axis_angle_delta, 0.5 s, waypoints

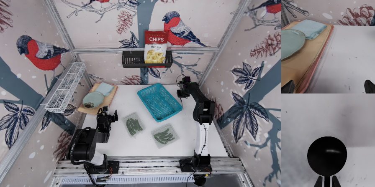R 548 -320 59, 34 0 -94, 0 -100 0, 11. L 371 302 96, 96 3 -28, 3 -100 0, 97. Camera -107 60 898, 64 -1 -77, -2 -100 0

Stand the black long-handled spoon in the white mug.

right position: 0.2 -0.3 1.5; rotation: -0.06 -0.94 -0.32 1.4; gripper: 0.0
left position: 0.0 0.0 0.0
